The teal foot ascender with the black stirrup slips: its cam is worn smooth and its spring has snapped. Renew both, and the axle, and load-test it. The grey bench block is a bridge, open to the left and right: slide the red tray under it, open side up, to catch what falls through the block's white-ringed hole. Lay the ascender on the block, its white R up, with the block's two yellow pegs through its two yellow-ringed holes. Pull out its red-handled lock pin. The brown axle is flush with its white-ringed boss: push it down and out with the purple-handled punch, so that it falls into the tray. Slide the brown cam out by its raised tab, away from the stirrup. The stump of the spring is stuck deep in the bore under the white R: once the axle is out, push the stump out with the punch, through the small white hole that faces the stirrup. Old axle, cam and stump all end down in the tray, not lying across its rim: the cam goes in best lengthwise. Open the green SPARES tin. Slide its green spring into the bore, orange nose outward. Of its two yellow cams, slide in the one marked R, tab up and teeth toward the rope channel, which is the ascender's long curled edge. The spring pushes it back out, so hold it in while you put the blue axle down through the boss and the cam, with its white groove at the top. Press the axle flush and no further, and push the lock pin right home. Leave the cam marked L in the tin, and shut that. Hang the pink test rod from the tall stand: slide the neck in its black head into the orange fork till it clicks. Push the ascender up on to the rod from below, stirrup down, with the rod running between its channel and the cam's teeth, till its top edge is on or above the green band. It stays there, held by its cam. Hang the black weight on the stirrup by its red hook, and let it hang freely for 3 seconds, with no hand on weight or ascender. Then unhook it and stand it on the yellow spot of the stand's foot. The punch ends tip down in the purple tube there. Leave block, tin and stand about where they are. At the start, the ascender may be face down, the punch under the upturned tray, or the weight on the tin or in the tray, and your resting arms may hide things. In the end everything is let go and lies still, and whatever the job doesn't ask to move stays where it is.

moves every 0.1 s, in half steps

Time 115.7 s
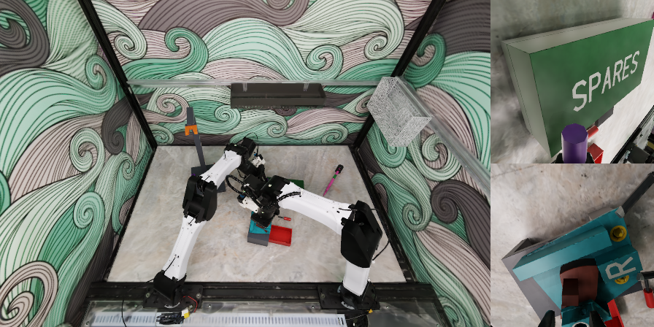C551 R516698336492600506557499582025 L525704383566574485572432485013

R483524507
R485526508
R487520506
R485520508
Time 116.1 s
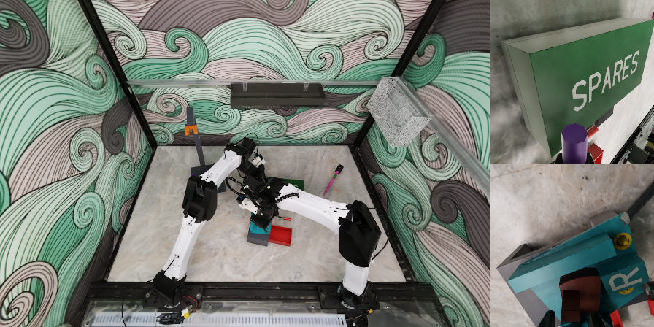C551 R516701336492599506557499582025 L525704383566573485572432485013

R487522506
R487520506
R488516505
R490512504
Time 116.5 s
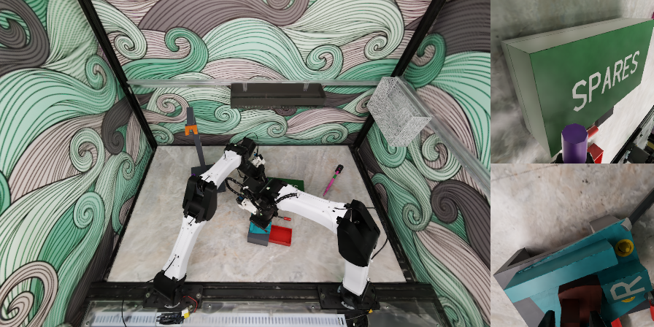C551 R515702337491599507557499582025 L525704383566573485572432485013

R491510502
R491508502501500502494
R493508501501500502494
R494504502501500502488
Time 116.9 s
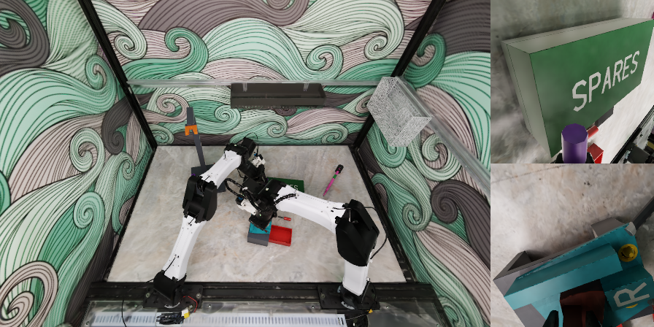C551 R515703337491599507557499582018 L525704383566573485572432485013

R497502503500500500489
R498500501500500500491
R498498501500500500493
R498498501500500500495
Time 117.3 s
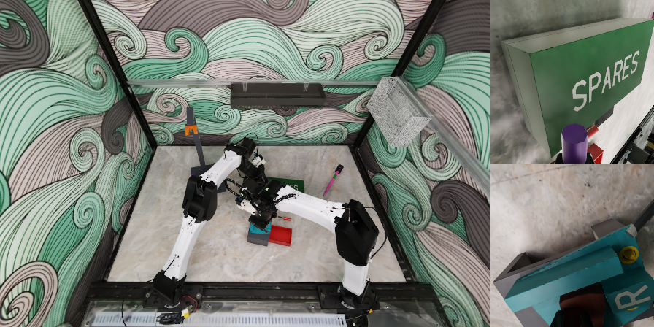C551 R514703337491599507557499582012 L525704383566573485572432485013

R498498501500500500495
R498498501500500500504
hold
hold
